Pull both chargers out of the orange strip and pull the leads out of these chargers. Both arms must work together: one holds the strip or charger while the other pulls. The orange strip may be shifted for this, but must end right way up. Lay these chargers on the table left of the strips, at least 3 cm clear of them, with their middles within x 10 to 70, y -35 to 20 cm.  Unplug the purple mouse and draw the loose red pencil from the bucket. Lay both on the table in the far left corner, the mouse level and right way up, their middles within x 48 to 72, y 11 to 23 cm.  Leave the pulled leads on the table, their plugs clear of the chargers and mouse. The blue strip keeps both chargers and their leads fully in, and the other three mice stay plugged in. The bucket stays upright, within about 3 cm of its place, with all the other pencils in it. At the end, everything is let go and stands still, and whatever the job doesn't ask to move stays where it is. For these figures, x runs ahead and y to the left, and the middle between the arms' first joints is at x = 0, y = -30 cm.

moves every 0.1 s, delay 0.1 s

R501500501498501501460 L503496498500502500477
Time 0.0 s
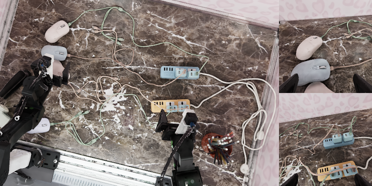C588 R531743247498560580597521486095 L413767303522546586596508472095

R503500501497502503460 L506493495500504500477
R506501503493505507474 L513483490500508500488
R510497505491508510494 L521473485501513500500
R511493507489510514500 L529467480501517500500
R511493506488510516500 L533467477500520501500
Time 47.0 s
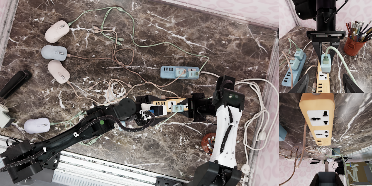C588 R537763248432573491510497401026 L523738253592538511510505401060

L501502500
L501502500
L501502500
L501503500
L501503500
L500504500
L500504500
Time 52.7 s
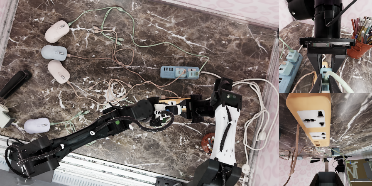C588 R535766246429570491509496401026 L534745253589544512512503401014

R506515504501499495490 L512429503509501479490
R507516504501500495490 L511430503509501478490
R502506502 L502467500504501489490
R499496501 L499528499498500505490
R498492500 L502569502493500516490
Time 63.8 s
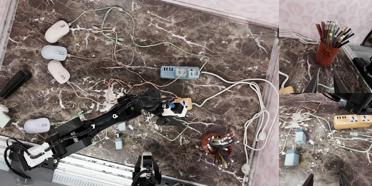C588 R505763205503572569600497500044 L546755238590510457461472412029

R503504497 L524472487488498479500
R502503498 L520466494492496482500
R501502498 L516466498495495485500
L513474500497495489500
L512484501497495493500
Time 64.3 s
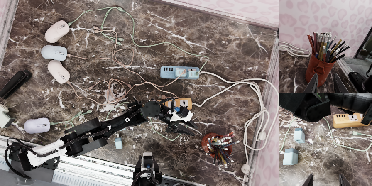C588 R506763205503573568600496500044 L553750233589491455455470416029

L511491501498496495500
L510494501498496496500
L510494501498496497500
L510494501498496497500
L509494501499496498500
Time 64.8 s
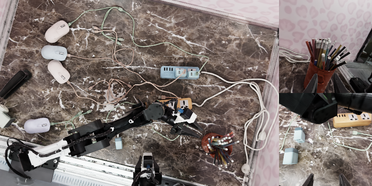C588 R506763205503573568600496500044 L556749231589488455454470417029

L507495502499496499500
L504497504498495499500
L503498505498495499500
L503498505499496499500
L502498505499496499500
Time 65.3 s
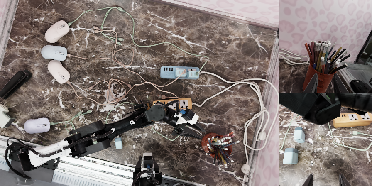C588 R506763205503573568600496500044 L557748231589487456455470416029

L502498504499497499500
L501498502
hold
hold
hold
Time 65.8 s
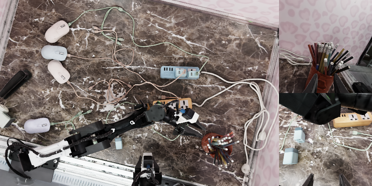C588 R506763205503573568600496500044 L558748232590487459457469415029

hold
hold
hold
hold
hold
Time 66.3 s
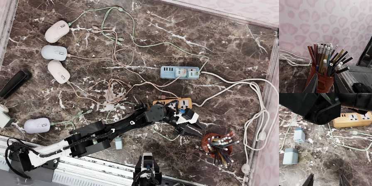C588 R506763205503573568600496500044 L557747232590486459457470415029

L503503498500500501486
L507504497499500501486
L512505495499500501492
L516504495
L516501496
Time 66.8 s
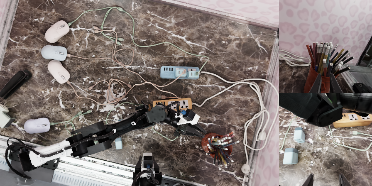C588 R506763205503573568600496500044 L559749231590486458456470415017

L515498497
L511498500
L509498500499499503500
L507499499499499503500
L508499498
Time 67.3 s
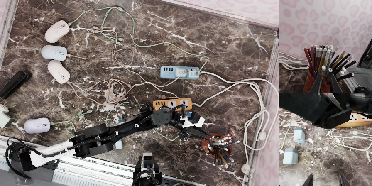C588 R506763205503573568600496500044 L563748229590485458456470416017

L509498497
L510497497
L510498498
L507500500
L505501501
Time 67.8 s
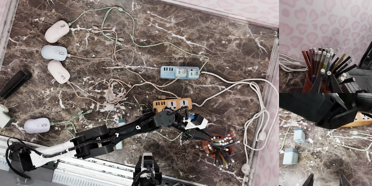C588 R506763205503573568600496500044 L565747227590485459456469416017

L504502501
L504502501
L503501501
L503501500
L502502501
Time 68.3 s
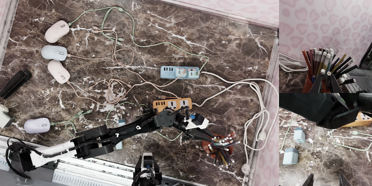C588 R506763205503573568600496500044 L566747227590486459456469416017

L502501500
hold
hold
hold
hold
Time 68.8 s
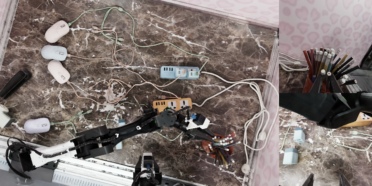C588 R506763205503573568600496500044 L567747227590487459457468415017

hold
L499498501
L499498501
L496499502
L494500504
L489502505
L486502506
L488498504
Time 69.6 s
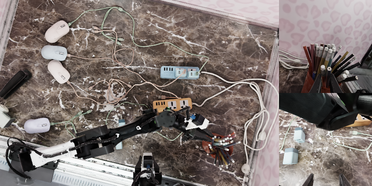C588 R506763205503573568600496500044 L566752227591490459458466416017

L489487508501500496500
L490480510501500494500
L490481510501500495500
L492482511501501496500
L494484510501501496500
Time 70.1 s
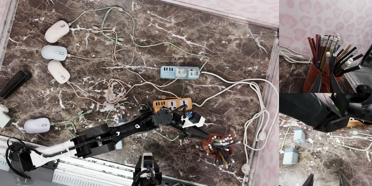C588 R506763205503573568600496500044 L564754229591489460459466415017

L495483509501501496500
L495483506500501496500
L496483504500501496500
L496483503500502496500
L496484503501502496500
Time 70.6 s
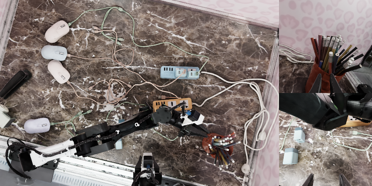C588 R506763205503573568600496500044 L563754231591489460459466415017

L496484503501501497500
L497486504501501497500
L498487503
L498488501
L499489499
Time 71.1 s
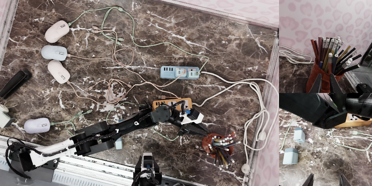C588 R506763205503573568600496500044 L562753232591488459458467416017

L500490499
L500490499
L500491499
L500492499
L500496499
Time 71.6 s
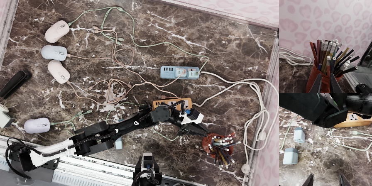C588 R506763205503573568600496500044 L562750231590487459457468416017

hold
L501504499
L501504499
L501504500
L501504500
L500504500
L500504500
L500504500
L500504500
L503504500499497502500
L505503501498494504500
L507503502497490506500
L509502502496487508500
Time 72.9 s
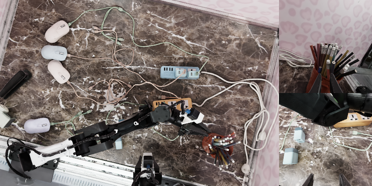C588 R506763205503573568600496500044 L563750233592487462460467414017

L510499499497489507500
L511496499498491505500
L510498501499494504500
L510500502500496503500
L508497502500497501500
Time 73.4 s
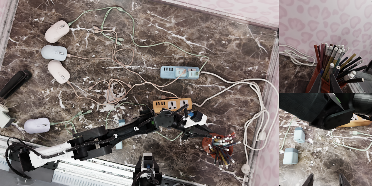C588 R506763205503573568600496500044 L566750232595492470469462413017

L505499500
L502504496
L501506493
L500505492
L499505491
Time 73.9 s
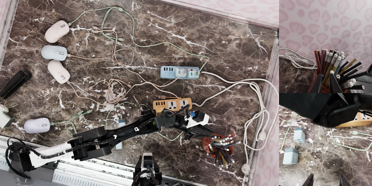C588 R506763205503573568600496500044 L567748232595491471470463412017

L498504493
L499500496
L499496498
L499495499
L499495499
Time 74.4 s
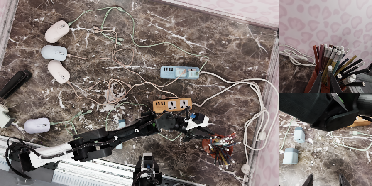C588 R506763205503573568600496500044 L567750230595493471471461413017

L499495499
L499496498
L500498498
L500501499
L500503500
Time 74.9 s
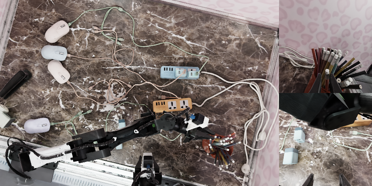C588 R506763205503573568600496500044 L567748230596492472471462412017

L500504501
L500503501
L500503500
L500503500
L500503501
L500502501
hold
L502501500
L504500499
L507499498
L509497497
L508496497
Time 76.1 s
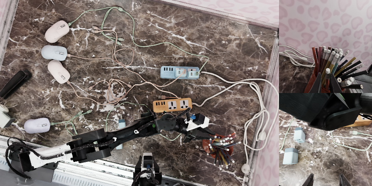C588 R506763205503573568600496500044 L567747230596493472472462412017

L506503497
L504509498
L503510499
L503509499
L503509499
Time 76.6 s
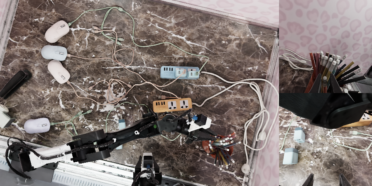C588 R506763205503573568600496500044 L568745230596492472471462412017

L503509499
L502510499
L502511498
L501509499
L500504500
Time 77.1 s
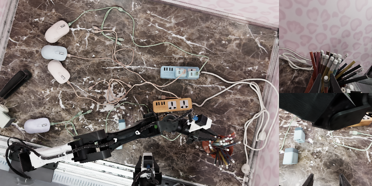C588 R506763205503573568600496500044 L569748229596493472471462412017

hold
L500497501
L500497501
L500497501
L500497501
L500497501
L500497501
L500498501
L500498501
hold
L499499501500500500484
L499499501500500500484
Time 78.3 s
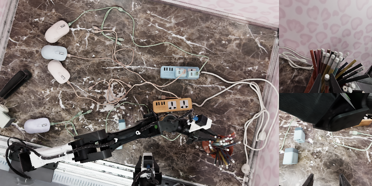C588 R506763205503573568600496500044 L569748229596492472471462412006

L499500501500500500495
L500500500500500500495
L500500500500500500495
L499499499
hold
L499495500
L498492501
L497486504
L496479507
L496471510500499501495
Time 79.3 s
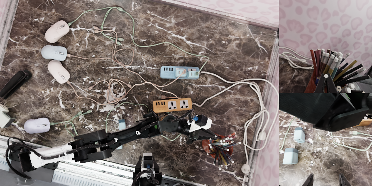C588 R506763205503573568600496500044 L569748229596493472471462412006

L495463514
L494454518500497500495
L493447519500496499495
L493444520501495500495
L493445519501494500495
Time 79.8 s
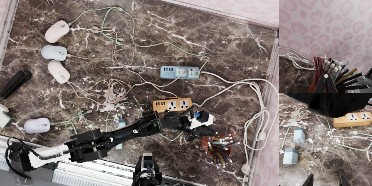C588 R506763205503573568600496500044 L568740234597497475476460412006

L494446519500493501495
L494448519500492501495
L493449520500492502495
L492449521500491502495
L488448523500491502495
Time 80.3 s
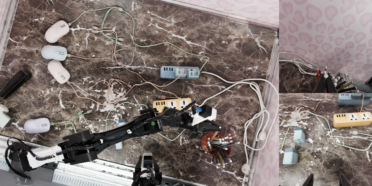C588 R506763205503573568600496500044 L567728240598500482484459410006

L485446525500491502495
L475451527501493502495
L467456529502494503495
L470466523503496502495
L466478520504498504495
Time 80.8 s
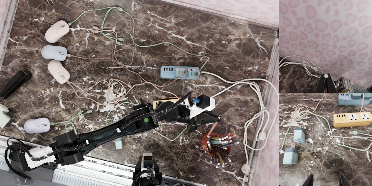C588 R506763205503573568600496500044 L559712251600504493495459409006

L464490517504500506495
L458498516504501508495
L468495511504502505495
L466491510505503504495
L464491509506504505495
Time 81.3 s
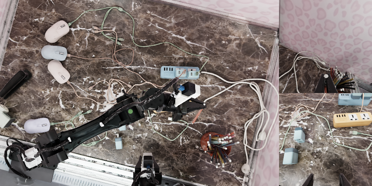C588 R506763205503573568600496500044 L548712260599512496501463407006

L457496511507505507495
L464493510506504505495
L463496511507504506495
L462501509508505509495
L458507510509506511495
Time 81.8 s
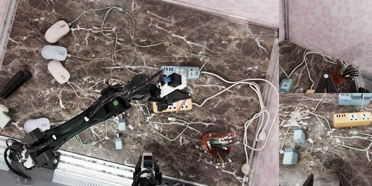C588 R506763205503573568600496500044 L536712267598521496503470405006

L464504507507505509495
L463506508507505510495
L462509507508505511495
L459511509509506513495
L465504507508505510495
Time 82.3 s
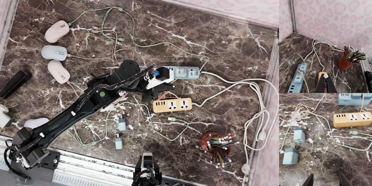C588 R506763205503573568600496500044 L524718274593536497505480402006

L464501508509505509495
L463498507510506509495
L459498510511506510495
L465494508509505508495
L464496508509505509495
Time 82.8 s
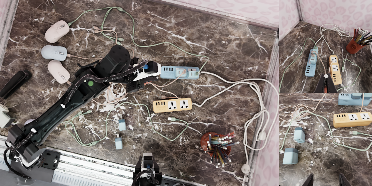C588 R506763205503573568600496500044 L512723281587550500504492400006

L463500507509506510495
L459504512510505512495
L465505511508504510495
L465509511508503511495
L465513511508504513495
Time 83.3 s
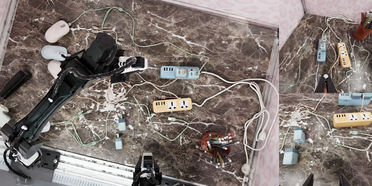C588 R506763205503573568600496500044 L501725286580559503501504400006

L461515515509504514495
L467513513506503511495
L467519515505503512495
L467524515505503514495
L464525520506503514495
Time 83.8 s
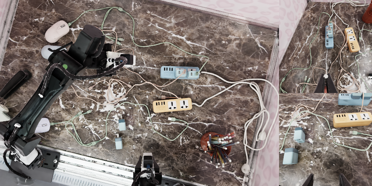C588 R506763205503573568600496500044 L490727292573568509498516401006

L470521515504502512495
L470522516504502512495
L470522518505503512495
L466524522505503512495
L470521518504502510495
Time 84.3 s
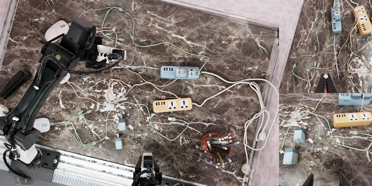C588 R506763205503573568600496500044 L478735301562577516493526404006

L470521518504502511495
L471521518504503511495
L468524521504503512495
L472523518503502510495
L470522518503501510495
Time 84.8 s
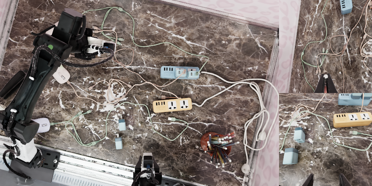C588 R506763205503573568600496500044 L469741309553582522488533406006

L470521519504502511495
L467524523505502512495
L472522519504502510495
L472522520504502510495
L472520522506502510495
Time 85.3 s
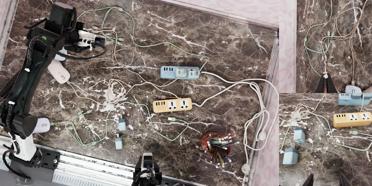C588 R506763205503573568600496500044 L457748318542586529482539410006

L469523526506502511495
L473521522505501509495
L472523523505501509495
L472522524506502509495
L469525527506502510495
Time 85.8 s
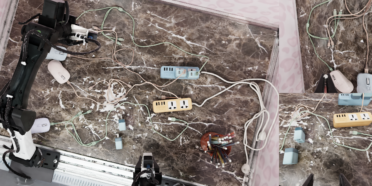C588 R506763205503573568600496500044 L446754327532587537475546415006

L473526521503501509495
L473529521502501508495
L473528522503501507495
L471528526504502507495
L476524521503501506495
